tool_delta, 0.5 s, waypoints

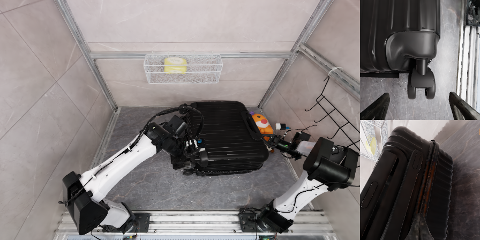R 463 683 449, -75 14 65, 41 87 28, 0. L 28 581 270, 48 87 4, 10 -1 -100, 85. Camera 802, 0 77 64, 100 0 0

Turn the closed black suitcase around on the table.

R475452461472486480500 L497496520501501501500
